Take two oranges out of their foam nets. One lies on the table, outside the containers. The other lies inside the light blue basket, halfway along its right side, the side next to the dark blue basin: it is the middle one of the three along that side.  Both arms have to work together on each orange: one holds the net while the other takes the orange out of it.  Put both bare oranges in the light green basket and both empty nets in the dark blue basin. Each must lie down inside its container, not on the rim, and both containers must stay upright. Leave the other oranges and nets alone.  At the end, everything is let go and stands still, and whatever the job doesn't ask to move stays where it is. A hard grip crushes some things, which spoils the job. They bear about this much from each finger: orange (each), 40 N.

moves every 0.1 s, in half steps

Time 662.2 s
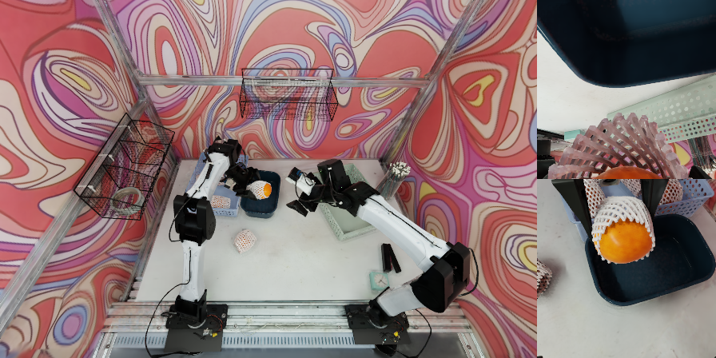C551 R523660367437564543547487587091 L491680385560579492528488595069

R444486527501492492500 L578476475507526475500
R471496515499496494500 L548484492505514483500
R488504508 L528484501504506487500
R500512502497500495500 L517482507506502489500
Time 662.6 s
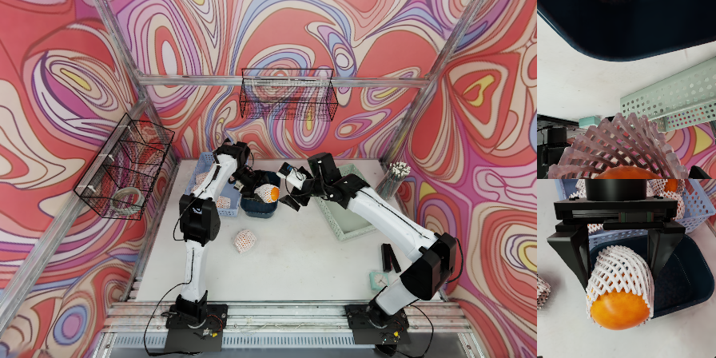C551 R516657371436564542544485589091 L500680381564575485538486591069

R500512502 L515478509506502489500
R500512502 L515478509506500491500
R500512502 L513478508506500491500
R500512502 L512478510508500491500
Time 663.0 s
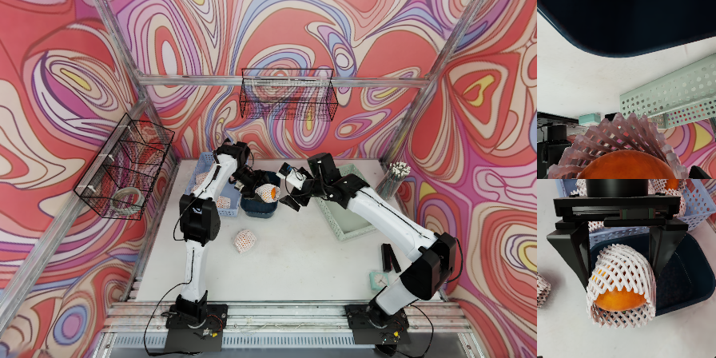C551 R516658370437565542544485589091 L500679381566574484538485591069

R499508504 L510482510507500493500
L507486507507500495500
L505492507
L501494504
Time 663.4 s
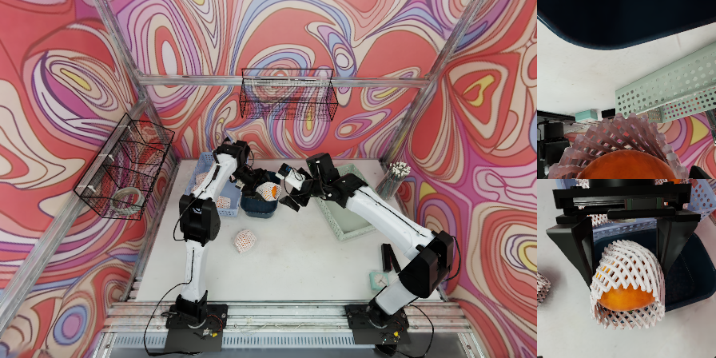C551 R516659371437566541544486589091 L501678382567572486538482591069

L500494502
L500496500
L500496500
L498496500
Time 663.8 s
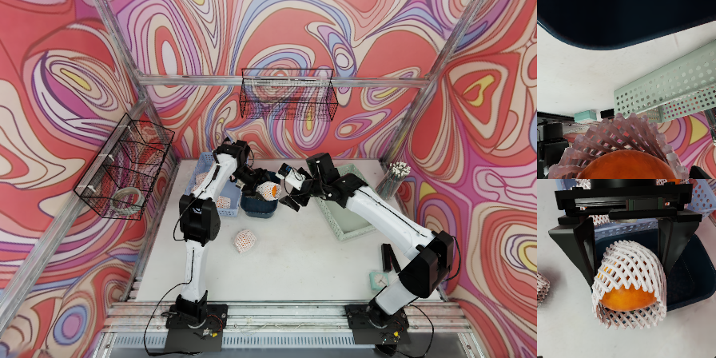C551 R516659371437566541544486589091 L501678382568572487538482591069

L498496498
L498496498
L500496498
L498496498
L498496498
L498496498
L498496498
L498496498
L498496498
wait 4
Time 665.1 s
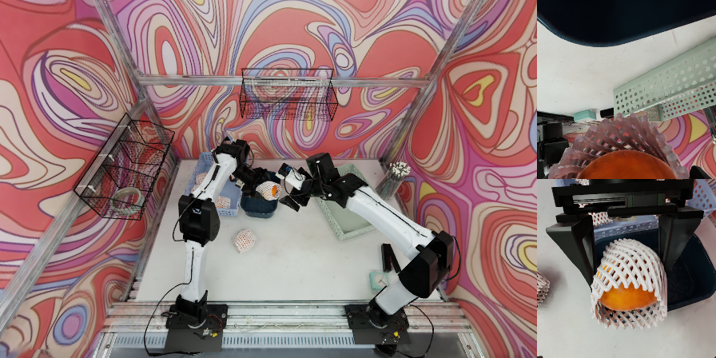C551 R516659371437566541544486589091 L501677382568572487538481591069

L500504500
L500504500
R492496509503500505500 L500504500
R483492515504502509500 L500504500
R469502527506502511500 L500504500
R457518535504502511500 L500504500
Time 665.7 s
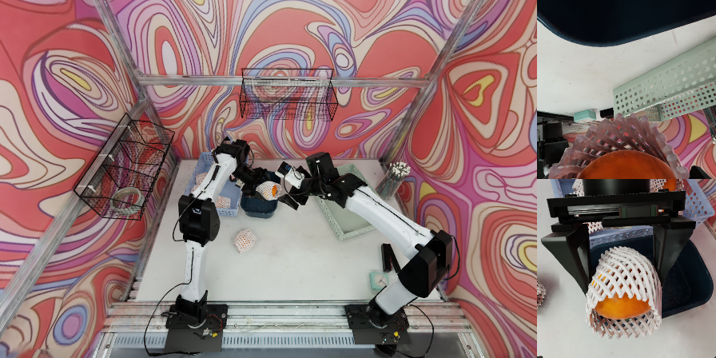C551 R515658373436564543544484588091 L501677382568572487537481591069

R449538537501502508500 L498504500
R443550536499502506500 L498504500
R448548531499500504500 L500504500
R455540526500500502500 L500504498
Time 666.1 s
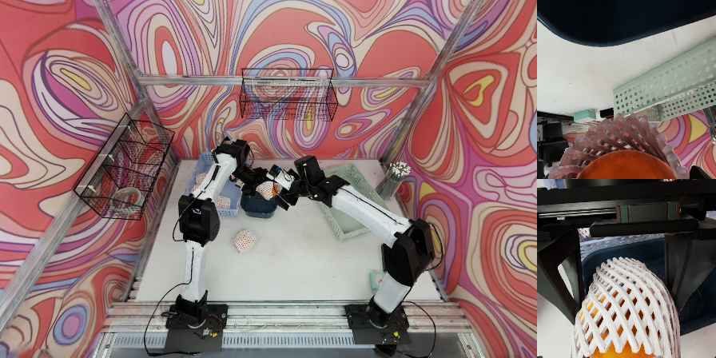C551 R508667377436565541544486589091 L501677382568572487537481591069

R466526520 L500504500
R473516513500502502500 L498504500
R480508509 L498504500
R487504506
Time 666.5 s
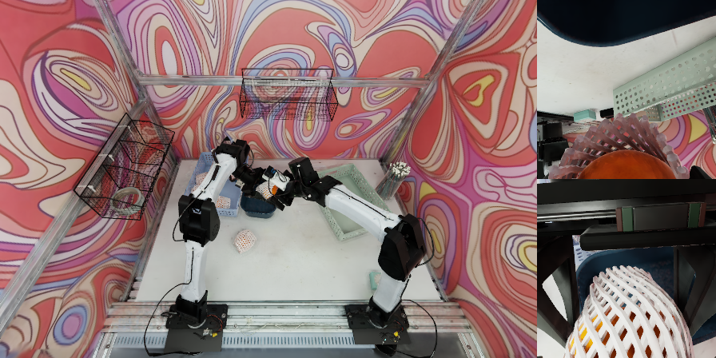C551 R505671379436565541543487589091 L501677382568572487537481591069

R491504503 L500504498
R491504503
R491504503500500502495
R491504503500500502495
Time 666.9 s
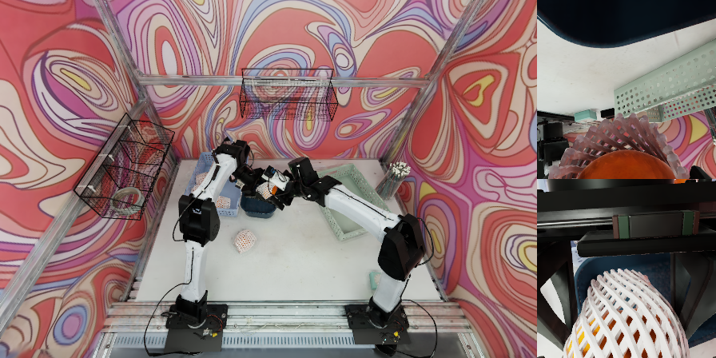C551 R504671379436565541544487589088 L501677382568572487537482591069

R494504501500500502489
R494502501500500502489
R498500500500500502489
R498502500500500500489
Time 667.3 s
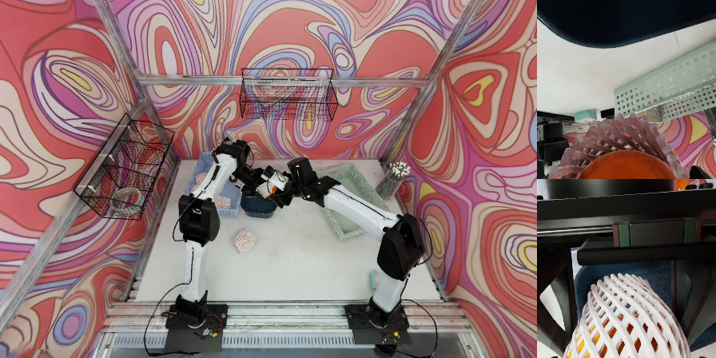C551 R503671380436564541544487589072 L501677382568572487537482591069

R500504500498500500489
R500504498498500500489
R502504500498500500489
R502502500500500500489
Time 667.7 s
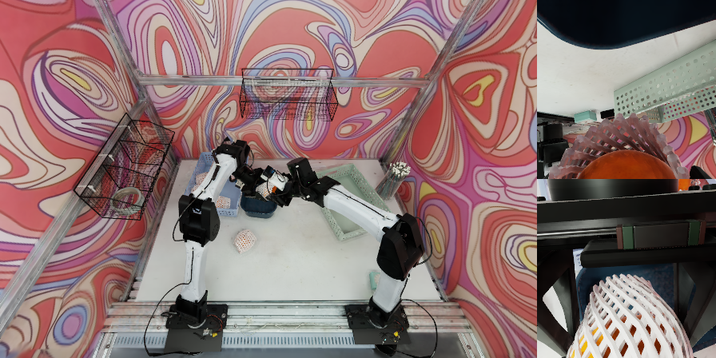C551 R503671379435564541544487589063 L501678382567573487537482591069

R502502500500500500495
R502502500500500500495
R502502500500500500495
R502502500500500500505
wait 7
R507496495493508503500
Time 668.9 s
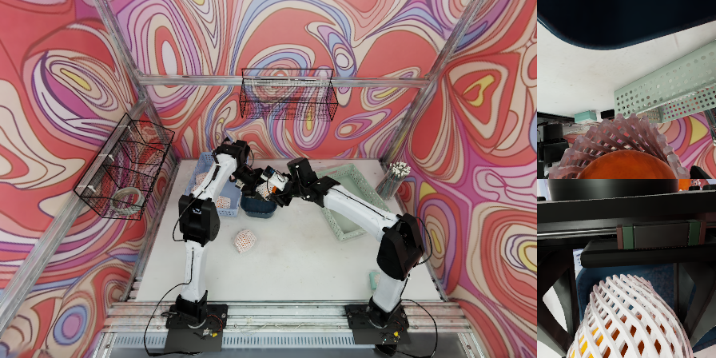C551 R503671379435564541544487589063 L501678382567573487537482591069

R514488492486516508500
R521482487493508503500
R528478483502498498500
R535472478512488492500 L502496502
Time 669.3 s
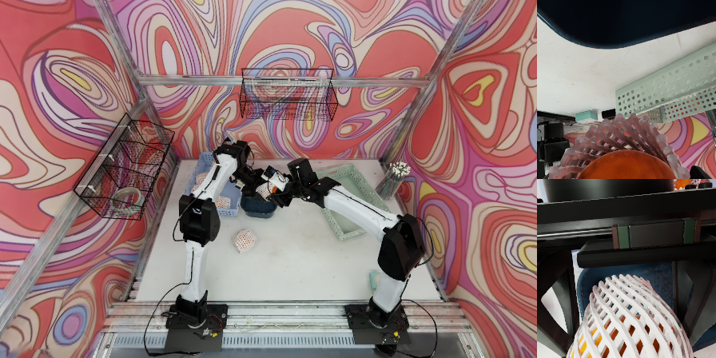C551 R504671379435564541545489589063 L502678381567573486538483591069

R539468477516480489500 L501496504
R539462475507490493500 L497498506
R541460475496504501500 L495500507
R546452472489514504500 L492502509
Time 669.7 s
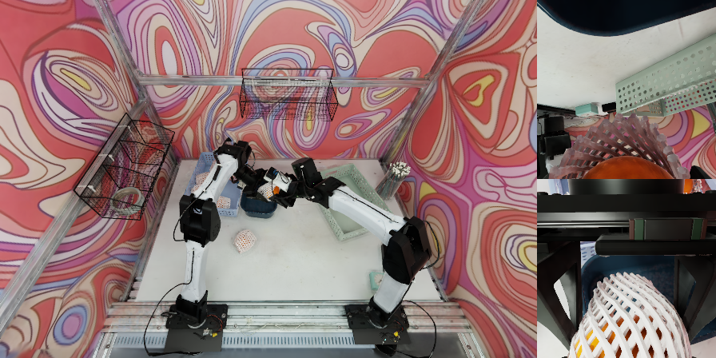C551 R506669377434564540541485590063 L503677380570570484538482591069

R548444468487518506500 L488504510503498507500
R557432464491510503500 L485506514505498507500
R566424461498504500500 L481514515504496509500
R568422461 L478520520504496509500
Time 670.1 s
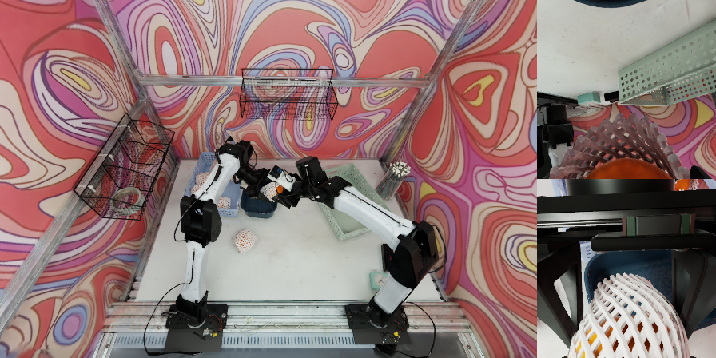C551 R509666375434564540543488590063 L506674378571568482539483590069

R566418461 L469526525506494513500
R559428468 L462534530505492515500
R552434471 L455540533507490519500
R547438474 L451544536506490521500
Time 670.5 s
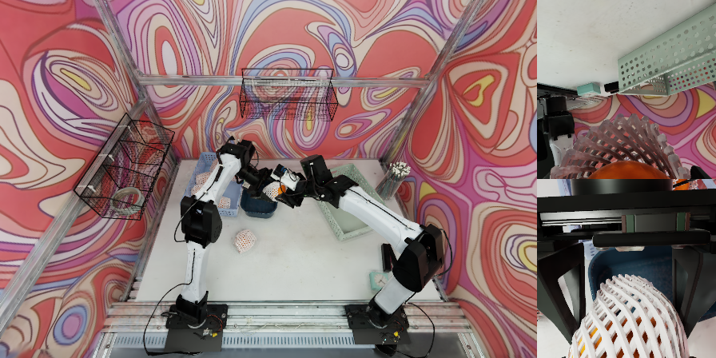C551 R511663373434564539542489590063 L508671376574564480540481590069

R545442476 L451546536506490521500
R545442478 L450548538506490523500
R545444478 L450548538506490523500
R545444478 L450548538506490523500
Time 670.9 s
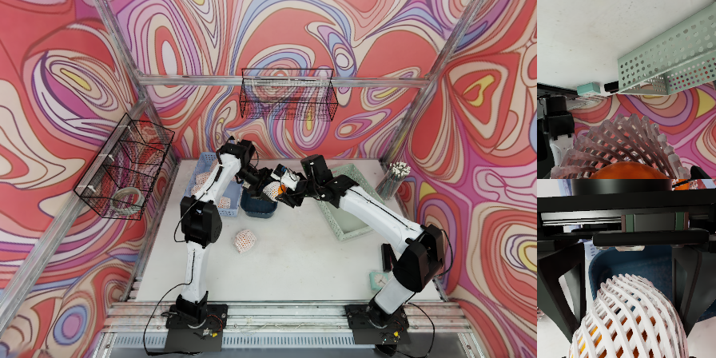C551 R511662373434564539542489590063 L508671376574564481540481590069

R545444478 L450548538506490523500
R538448480496512501500 L450548538506490523500
R533450484489520506500 L450548538506490523500
R529450487482530511500 L450548538506490521500
R524452488477538514500 L450548538506490521500
R522450490491522506500 L453544534505490519500
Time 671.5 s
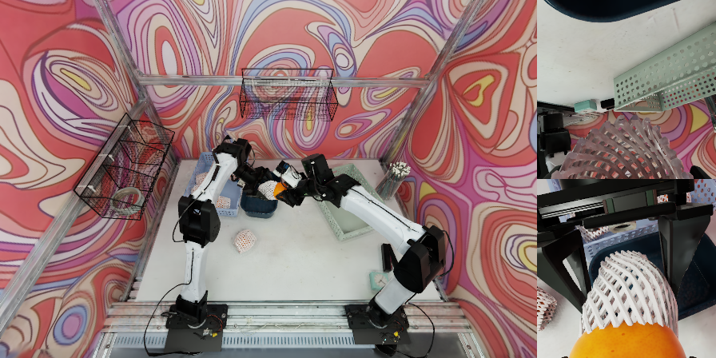C551 R513661373436565541552498586063 L501674382569571488537480591069

R518456489507500497500 L484530511498498510500
R514458492524476488500 L519520487494506501500
R509454496540460483500 L532514479491508496500
R505452497544454483500 L526506480493506495500
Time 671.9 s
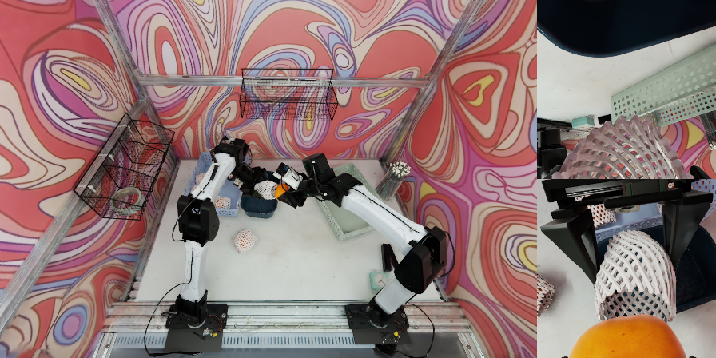C551 R514661372437567539544489589063 L500678383566575489537481591068

R504454499541454485500 L512500490495502495500
R505454495523478496500 L505494495495500493500
R505454493505500505500 L502490498497500493500
R508456491492514513500 L502492500
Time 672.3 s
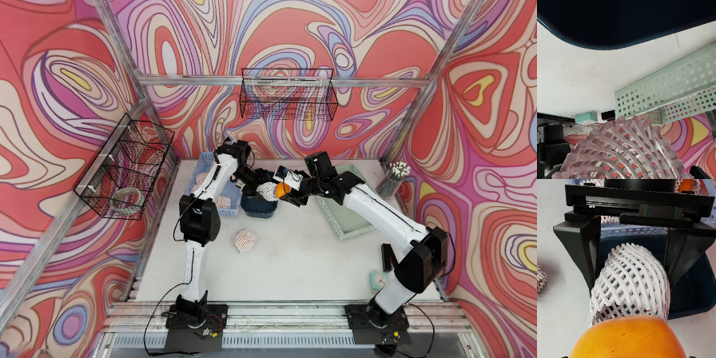C551 R515660372436567538534481592063 L502678382567573486538482591068

R510452490487522516500 L498494500
R510450492491518515500 L498494502
R509448494498514512500 L498494502
R509448494504508509500 L498494502
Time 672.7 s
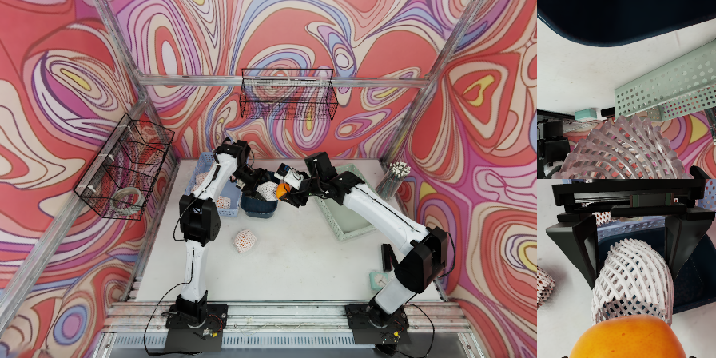C551 R515661372436567537541489590063 L502677382568572486537482591068

R507446493507506507500
R507446493509504506500
R507448493509504506500
R507450497509502506500
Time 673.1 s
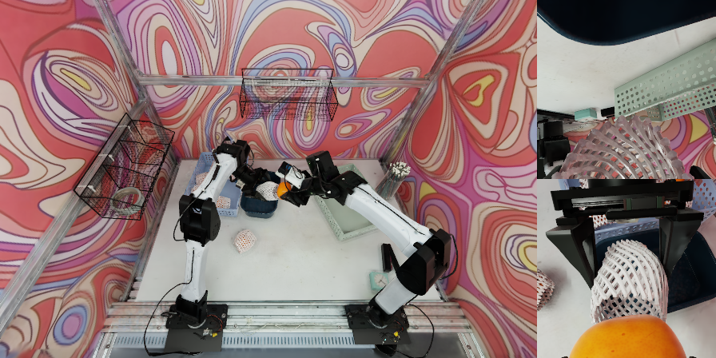C551 R516657371436566540543488589063 L501677382568572486538482591068

R504464499507502505500
R502486500
R500506500
R498512502
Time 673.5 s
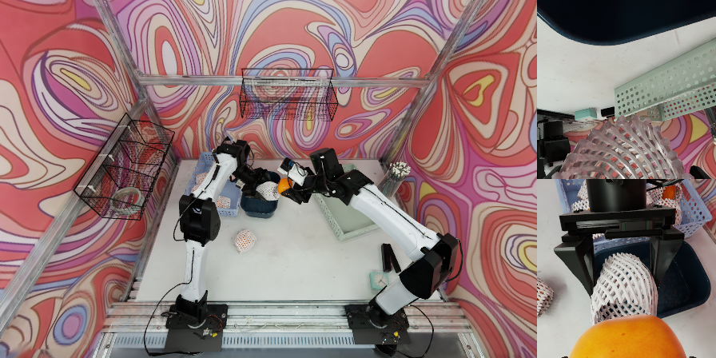C551 R517653371435563542544487589063 L501677382568572486538482591068

R498512502
R500512502
R500512502
R500512502
R498512502
R498512502
R498510502
R500510502
R498510502
R498508502
R498506502
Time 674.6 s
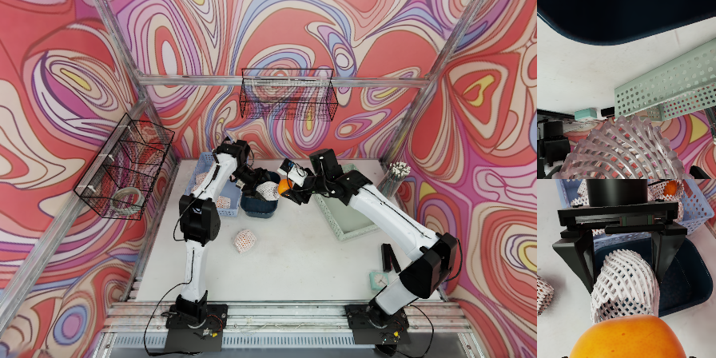C551 R517654371435564541544487589063 L501677382568572486538482591068

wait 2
R500496502
R500496502
R507504497499494496500 L493510517506492511500
R514514490497490493500 L485518536513486521500
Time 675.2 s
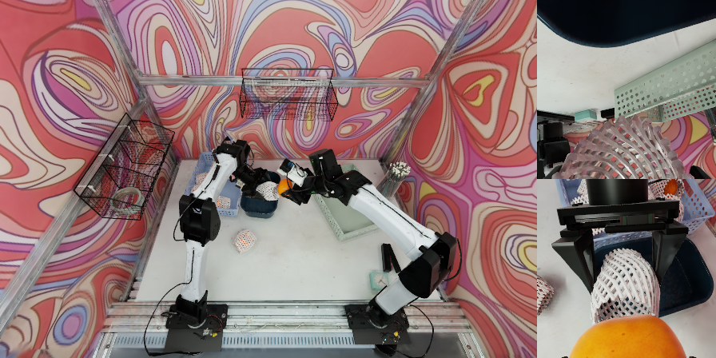C551 R516655371435564541544487589063 L501678382567573487537482591068

R541530499492488486500 L476522557521476532500
R568542506489490482500 L469524570527468541500
R602560522486494477500 L465520579534460551500
R619568530484496475500 L462516587539456556500
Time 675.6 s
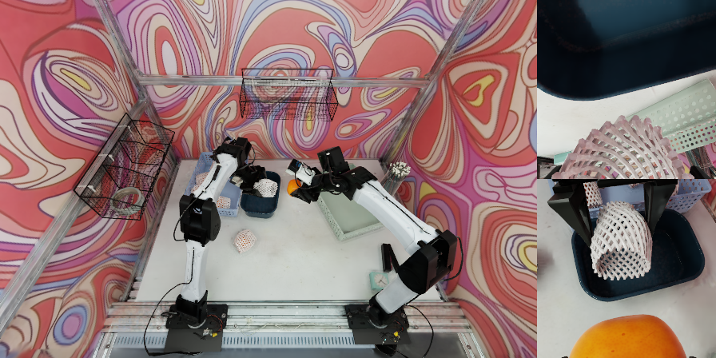C551 R525659375439569539543486589063 L496682390554584500530480593068

R628572535482496474500 L465508583542456558500
R630576536481496472500 L463502583546454561500
R628572533481496472500 L460498584546454561500
R626560535482496474500 L456496584546454561500
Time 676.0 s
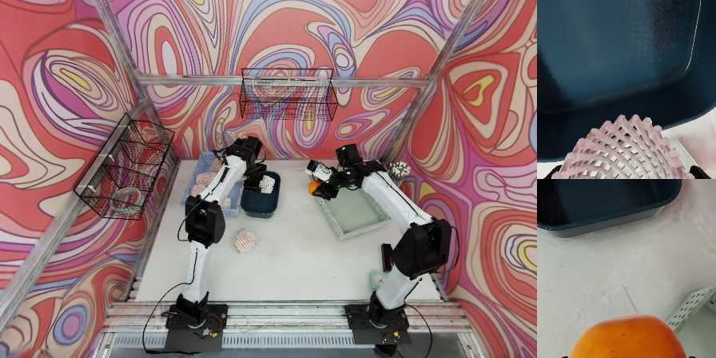C551 R550673386453581535546488588063 L492685400523594525520470593068

R626550535484498477500 L460500584546456559500
R627548537484500477500 L461510580542458558500
R625554539482500476500 L473526572535464551500
R621558538482500476500 L484534566529472544500
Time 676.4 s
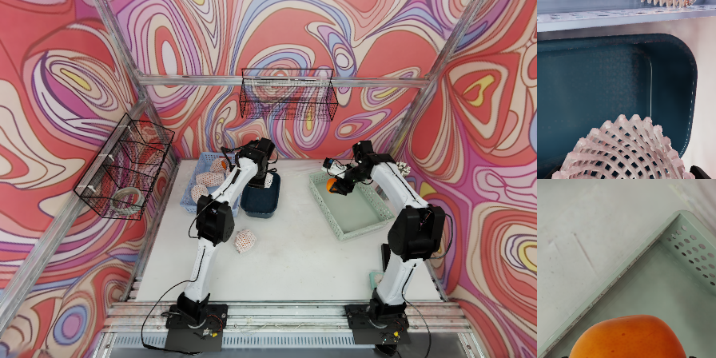C551 R571682396463587532549488587063 L490690410493591541516461590068

R601568535481500482500 L495550552519480532500
R586578528480500486500 L503564541508488522500
R559586513477500492500 L503574527501494514500
R540592503476498496500 L504578521496496511500
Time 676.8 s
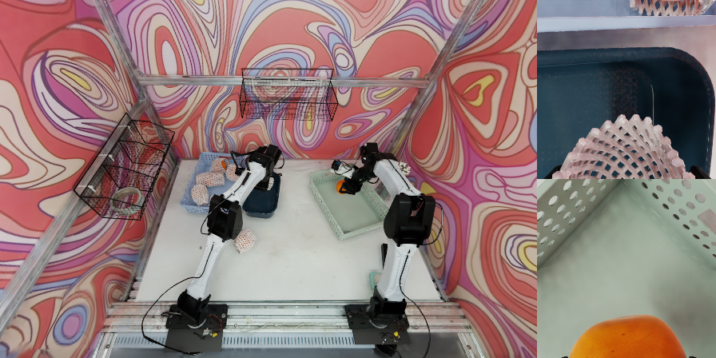C551 R585696403470592526551492586063 L490702415483590541517462591068

R523580494476498498500 L503564515496496509500
R518564493480498500500 L503552517499496508500
R514538492486498501500 L500532510501496506500
R512522490489498502500 L499518508503496505500
